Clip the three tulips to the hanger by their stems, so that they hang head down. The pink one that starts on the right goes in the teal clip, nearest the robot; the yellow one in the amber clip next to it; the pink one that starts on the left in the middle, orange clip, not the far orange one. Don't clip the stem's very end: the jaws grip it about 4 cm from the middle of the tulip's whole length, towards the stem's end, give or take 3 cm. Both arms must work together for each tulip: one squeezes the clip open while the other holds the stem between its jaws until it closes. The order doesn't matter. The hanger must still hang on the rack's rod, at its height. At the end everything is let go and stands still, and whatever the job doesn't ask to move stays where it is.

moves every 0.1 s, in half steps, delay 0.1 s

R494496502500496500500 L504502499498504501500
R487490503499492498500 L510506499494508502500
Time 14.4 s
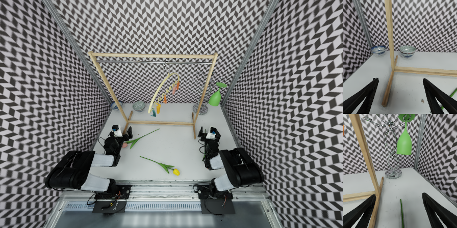C551 R565665347519506598598498481094 L409668348496515599600496505095

R470476508499482498500 L523514499490520506495
R454458511499472496500 L533518498484532509495
R436448518498462494494 L540518497482540513492
R423448522493456492494 L547516499482544513495
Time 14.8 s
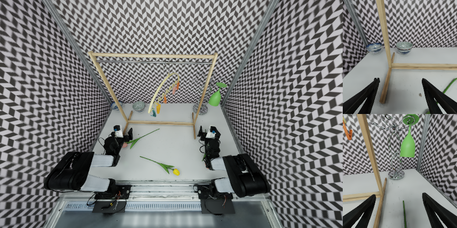C551 R561659348511504599599498489092 L412671347505522597600499495088

R434470518488460492500 L543514500485540510500
R428478518486458491500 L544518499482540510495
R421478516485454489500 L544520496481542511495
R430476514488460492500 L540512497485536510500
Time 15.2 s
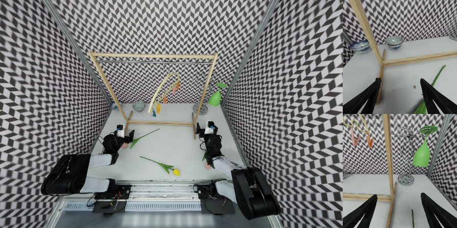C551 R552652351492507599600496508089 L417675347521532592597502477082

R425462512491456492493 L541512496485538510495
R420458512492454491493 L542518493482542510495
R427464508492458491500 L534512494485536510500
R424458508493456492500 L539514493484538509494
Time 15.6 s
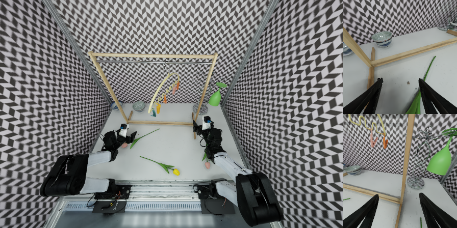C551 R543645354474510596596494527082 L422677347534540585592504461077

R420454506493452492500 L543522489481540511495
R427456505495458494500 L536520490484536509500
R425454505495456491494 L540524489481540509495
R419466505492452491494 L542532484477542510495
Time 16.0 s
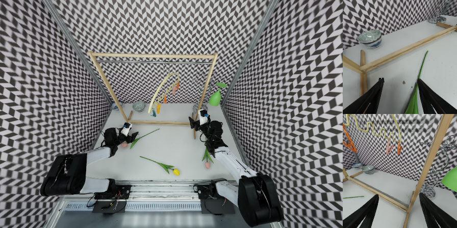C551 R534636356457511590589492544080 L427679347545547576584506447070

R427474505491458492500 L538528486478538508500
R426468504491456492500 L539528484478538508495
R422464502491452492500 L545532479475542508495
R430468502493458492500 L543528479478538506500
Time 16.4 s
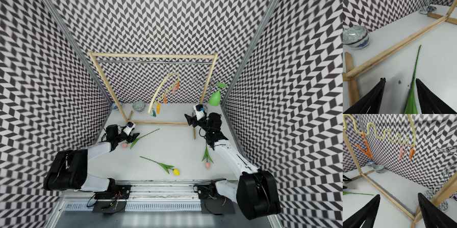C551 R524630359441515579579491561077 L430682347553557563575504433063

R426466501493456492493 L543526479478538506495
R421468498491452492493 L540526476478538506495
R429468498491458492500 L537522478480534504500
R432466496493458492500 L531518478484528503500
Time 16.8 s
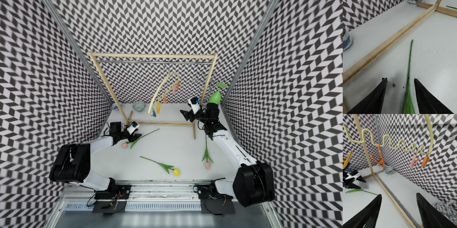C551 R514622362427518566566490575070 L435685347559564549563502423059

R437474492491458492500 L526514478487522501500
R438476496492460494500 L523510480489520499500
R450488491492468494500 L519506486492516497500
R457494487493472495494 L516502488493512495500
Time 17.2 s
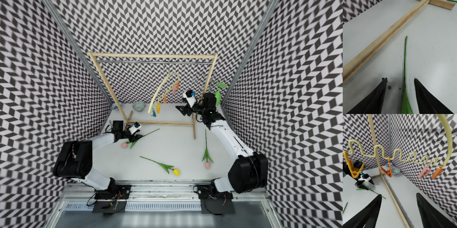C551 R507616363418521554553490584070 L437687345560568542558500418059

R463494488493474495494 L515500490495510494500
R464488492495476497500 L513500491496508495500
R467490492495478497500 L513498494496506495500
R470492489495480497500 L512498495496506495500
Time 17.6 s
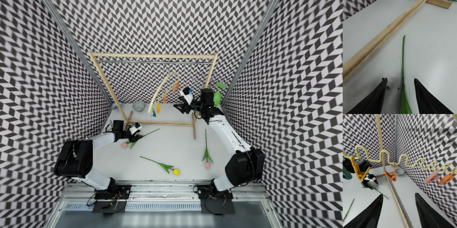C551 R503614364414523546545490589065 L437687344562568540556499417059

R472496490496482498500 L507498496
R474496491496484498500 L503500497
R474496491496484498500
R475494493496484498500
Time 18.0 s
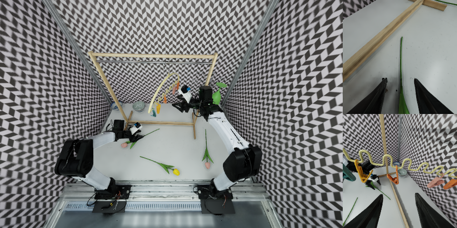C551 R500612364412525541540491591065 L439687344564567538554496416059

R479496492497488500500
R484502490497490500500
R486504491497492500500
R486502491497492500500
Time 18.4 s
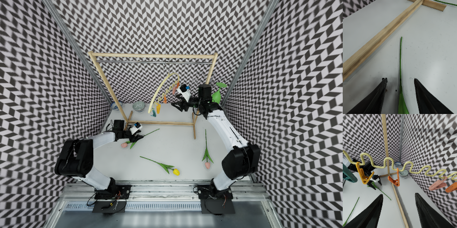C551 R500612364412525539539492592065 L439687344564567538554496416059

R486502491500492500500
R489500494500494500500
R492500497
R497498500
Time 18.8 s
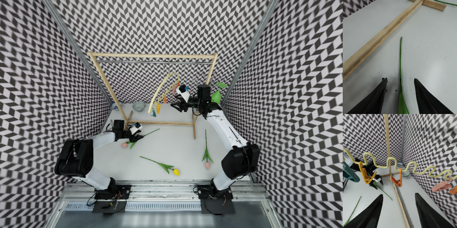C551 R498612362410525536536492593065 L439687344564567538554496416059

hold
hold
hold
hold
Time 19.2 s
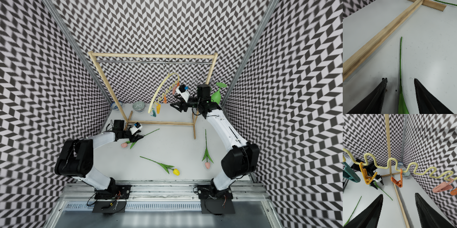C551 R498612362410525536535492593065 L439687344564567538554496416059

hold
L499508498500498500491
L499514498500498500491
L496532495501496502477
L495544491500494500482
L494546490500494500490
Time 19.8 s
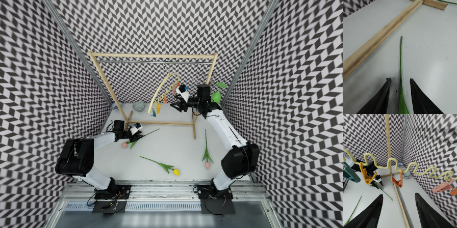C551 R498612362410525536535492593065 L439692342564567537554496416033

L493538498501494502494
L494526505504494502494
L494520508504494502500
L494522505501494502500
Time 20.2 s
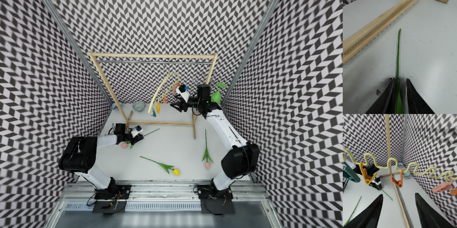C551 R498612362410525536535492593065 L439695342564567538554496416028

L494522502
L494522500
L495526497
L493526492496496501500
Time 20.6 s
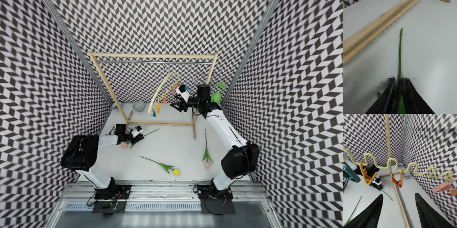C551 R498612362410525536535492593065 L439696344564565540554499416027

L494526490494494502494
L491526487493494504494
L491526487491494505500
L489526488491494505500
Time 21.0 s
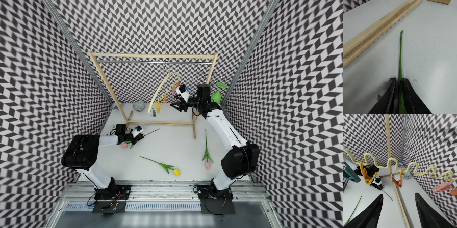C551 R498612362410525536535492593065 L439696344565564541554499416022

L488526486491494505500
L491526487491494505500
L491524487490496504495
L491524487488496505495
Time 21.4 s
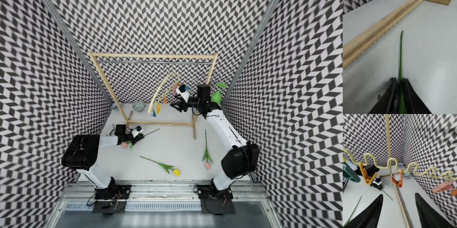C551 R498612362410525536535492593065 L439696344565563541554499416020

L491524487490496506500
L489524488490494506500
L489524488490494506500
L489524488490496506500
L489524488490496506494
L489524488490496506494
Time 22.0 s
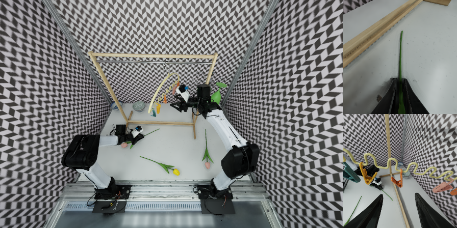C551 R498612362410525536535492593065 L439696344566563541554499416015

L489524488490496506500
L489522488490496506500
L491522487491496505500
L491522487491496505500
L491522487491496505488
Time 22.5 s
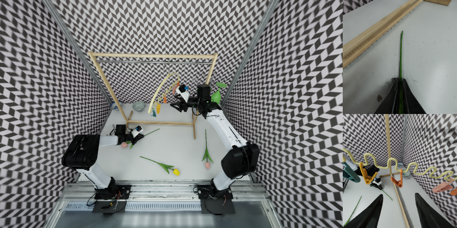C551 R498612362410525536535492593065 L439696344566563542554499416013

L491522487490496506488
L494522484488496505500
L494522484488496505500
L494522484488496505500
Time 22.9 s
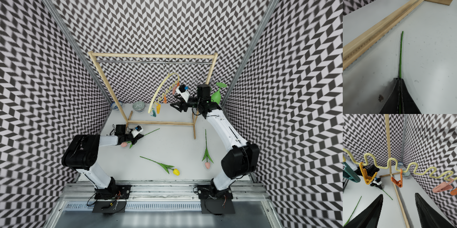C551 R498612363410525536536492593065 L439696345565563542555500416004

L494522484488498505498
L494522484488498505498
L494522484488498505498
L494522484488496505498
L494522484488496505498
L494522484488496505498
L494522484488498505498
L494522484488498505498
L494522484488498505498
L494522484488496505498
L494522484488496505498
L494522484488496505498
L494522484488498505498
R493500501500494500500 L491512484488498505498
R486498502500490500500 L491502484488496505498
R466500506500480500500 L490474482488498505498
R449506505499470498500 L489444481490498504498
R442516500496472498500 L492418488496504501498
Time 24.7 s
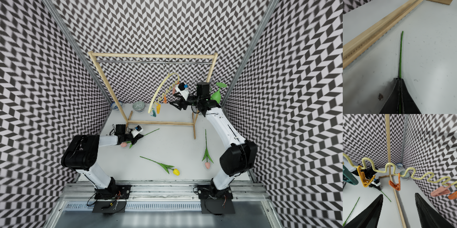C551 R495610366409524533531489594065 L438696343563566540556497417004

R444522493493478498500 L498392504506514495498
R455524489493484498500 L507376520516522488498
R461516492494488500500 L519358534528530481498
R465514496497492500500 L530344535533536474498
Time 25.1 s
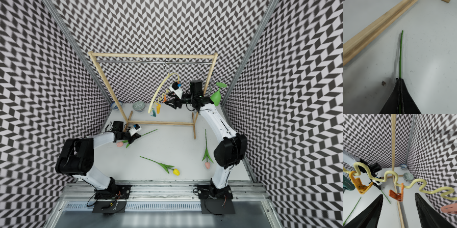C551 R487612366407525526524489597065 L435689343562570534554493416004

R466516498496494501500 L536342532536540471498
R472516501 L539338532536542468498
R479512503 L541342528536544468498
R484510506 L542350524533544468498
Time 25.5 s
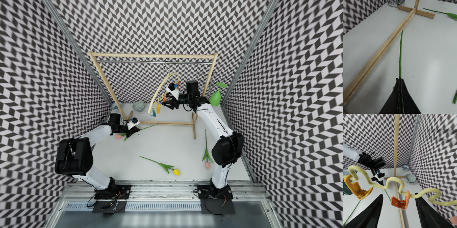C551 R483613366406525523521490597065 L437673349571563531541499409004

R488506505 L551358522532542470498
R490504504499500498500 L557360519530540471498
R494506502 L561360521532540472498
R494508502 L554378514530534474498
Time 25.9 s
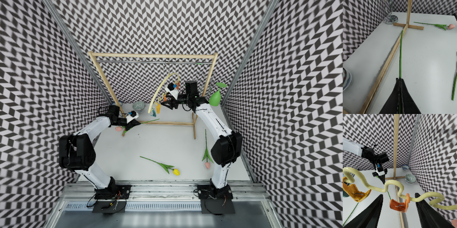C551 R482612366406525524521489597065 L440660354579556525528503404004

R494512500499500498495 L566386511531530478498
R494514500499500498495 L576390511530528482498
R496512498 L586382523534528484498
R497512500 L572390522531524484498
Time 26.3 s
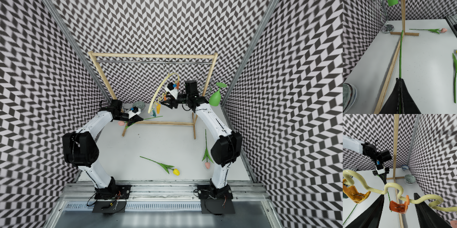C551 R482612366406525524522488597060 L448652357582554520517510402004

R500512500500500497494 L572400519531520486498
R500512500500500497494 L578410519529516491498
R500510500 L592410526532516494498
R500508500 L579414524529514493498
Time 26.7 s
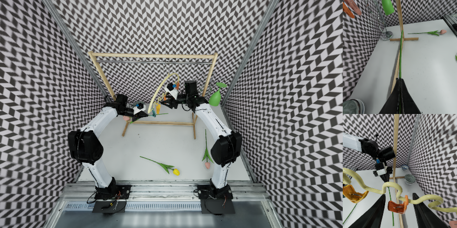C551 R482613366406525524522488597055 L458647360582554518510516402004

R499506498502498499486 L573412526532510494498
R499504498500498500486 L566416527530508495498
R499502498500500500492 L566414527530508495498
L566416524529510493498
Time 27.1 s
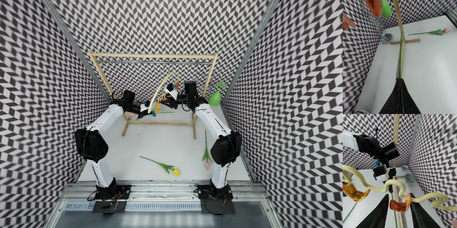C551 R482614366406526524521488597041 L467644365580557519507524403004

L550424512523508490498
R501494502501500502489 L541428507521508490498
R501494502501500502489 L537428505519508489498
R503494503501500502494 L541424507521508487498
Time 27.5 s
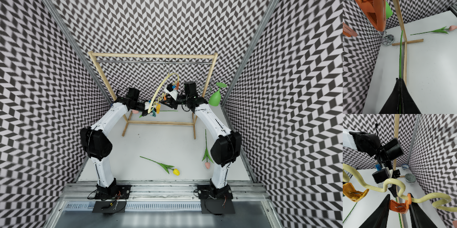C551 R482615366406526524521488597032 L472643367578559521505527404004

R501496502 L538426501519508486498
R501496502501496502500 L530430498517508486498
R504496502501494502500 L524430497518508484498
R506496500501486502500 L520428498518510484498
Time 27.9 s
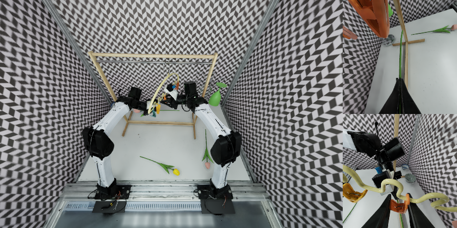C551 R481615367406526523521488597031 L474642368577560521505528404004

R507496496500480500500 L521428497517510483498
R508496493500476500500 L521428497517510483498
R512496489500476500500 L522436494515510484498
R512496487498478501500 L517450493512508487498
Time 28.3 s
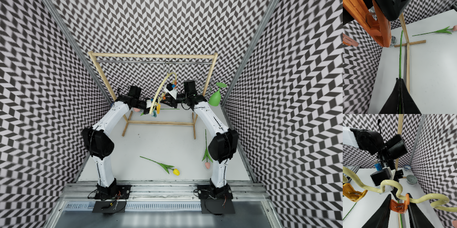C551 R481615367404526514511487598031 L475638368580556523504532405004

R512496484498480501500 L513462491509508489498
R511496488496486501493 L508470493506504492498
R510496494493490501493 L502476493505502496498
R507496496493494501490 L499480496
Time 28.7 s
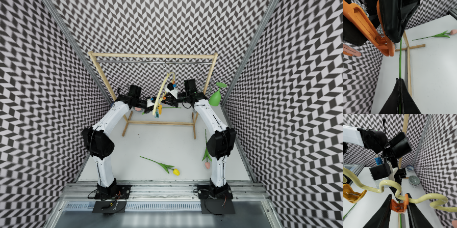C551 R481614367404526509506487599026 L477636368582553521503533406004

R507498499491496502493 L497482497
R510500499490496501489 L497488497
R510502502489498502492 L497496497
R507502502490498501489 L497504497
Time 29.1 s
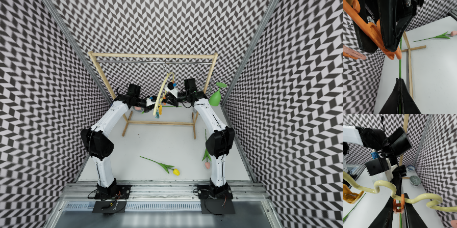C551 R482614368404526508506489599018 L477633368583551523503536407004

R507502499493496501490 L497510500
R504502499494496500491 L497510500
R503502497496496501492 L499510498
R503504495494498500492 L498510501
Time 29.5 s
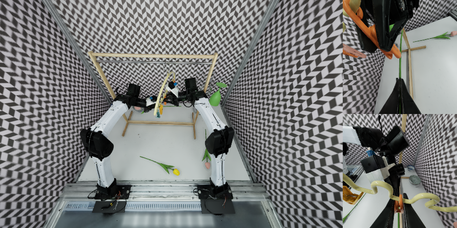C551 R482614368404526508506490599016 L477633367583551522503536407004

R503504495494498500492 L498510501
R505502493493498501490 L498508501
R503504495494498500490 L498508501
R505504496 L498508501
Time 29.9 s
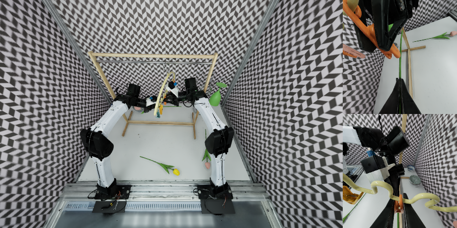C551 R482614368404525507505491599016 L477633367583552522503535406004

R505504496 L500508503
R504504499 L500506503
R503504500 L500506503
R501504502 L500506503
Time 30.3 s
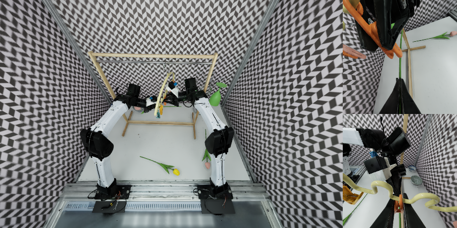C551 R482614367403525506504492600016 L477633367583552522503535406004

R501504502 L500506503
R500504503 L498506501
R500504503 L498506501
R500504503 L500506500
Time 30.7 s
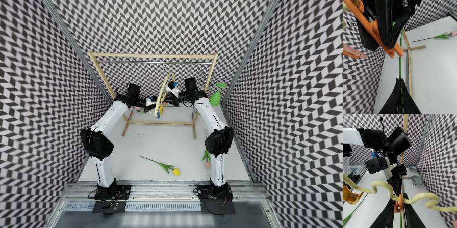C551 R482614367403525506504493600016 L477633367582552522503535406004

R500504503 L500506500
R500504503 L500506500
R500504503 L500504500
R501504504
R500504503
R500504503
R500504503 L502498499
R500504503 L502494496
R500504503 L504484489
R500504503 L505472482
L505462482
L504450483
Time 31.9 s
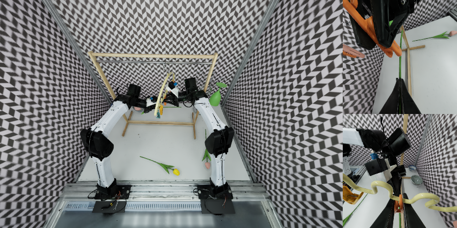C551 R482614367403526506504492600016 L477634366582553521503533406004

L501438489
L501438492
L502450493
L502464496
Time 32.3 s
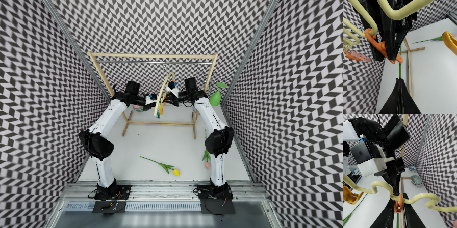C551 R482614367404526506504492600016 L477625365582552523503537407004

L503480497
L503496500493500501498
L503504497493500501498
L504504499494500500498
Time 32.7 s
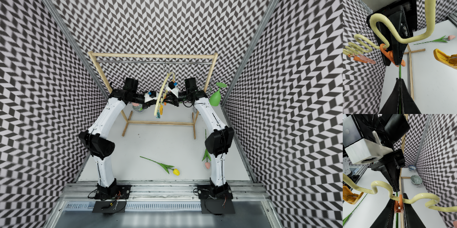C551 R482614367404526506504492600016 L477622365582552523503537407004

L504502499
L504502499
L504502499
hold
L504500499
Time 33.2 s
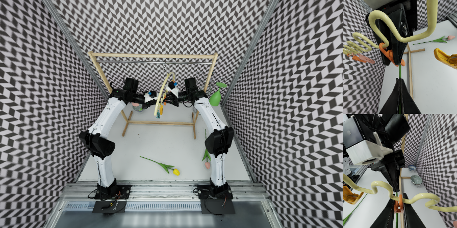C551 R482614367404526506504492600016 L477622365582552523503536407004

hold
hold
L500496500
L500496500
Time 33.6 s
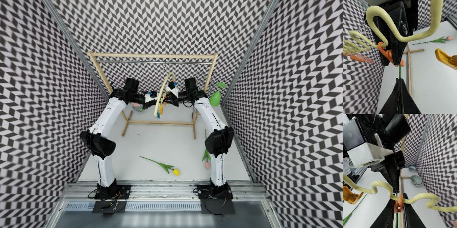C551 R482614367404525506504492600016 L477623365582552522503535406004

L500496500
hold
R500502500498500501509
hold
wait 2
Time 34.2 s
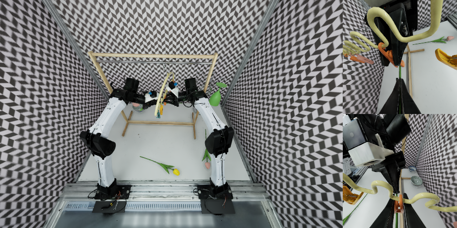C551 R482614367403524505503492600017 L477622365582552523503535406004

hold
R503500500499502498514
R502500499499502498509
R501494502
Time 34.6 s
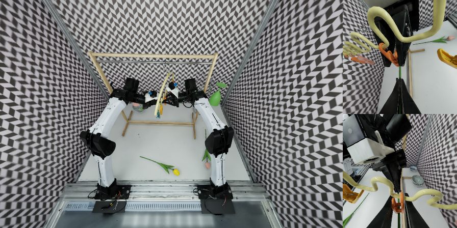C551 R482617366403526504503497600028 L477622366582552523504536407004

R502482506510502502500 L500498494
R502482506510502502500 L500498494
R502482506510502502500 L500496494
R501482504510500502500 L500498494
R501482504510500502514 L500498494
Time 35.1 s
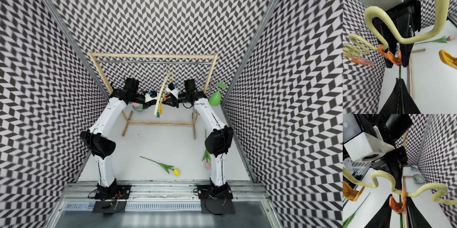C551 R482617366404526504503496600026 L477622366582552523504536407004

R501482504508500503514 L500498494
R501482502507500502508 L500498494
R500482500505498503500
R502484499505498503500
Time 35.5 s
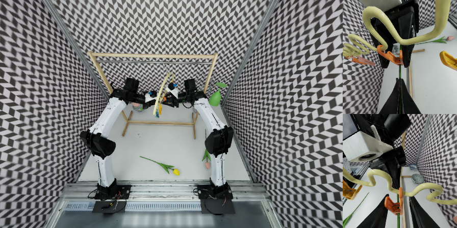C551 R482616368404527506505494600040 L478622365583552522503535406004

R500488497
R499494493500496503516
R501494489500498503516
R504494489500500503509
